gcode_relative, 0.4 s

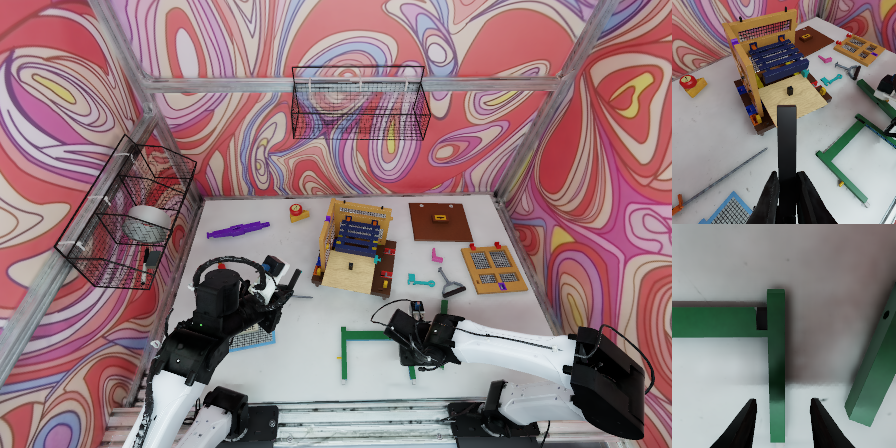R 147 -139 46, 24 -2 -97, -2 -100 2, 39. L 217 172 259, 65 -56 -52, -64 -76 1, 12. Camera -119 63 905, 63 -1 -77, -2 -100 -1

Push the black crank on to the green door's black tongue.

T1 G91 G1 X4.0 Y-0.2 Z-14.9 A0.0 B0.0 C0.0 S38.5
T2 G91 G1 X-0.2 Y0.1 Z-0.4 A0.1 B0.2 C0.0 S0.0
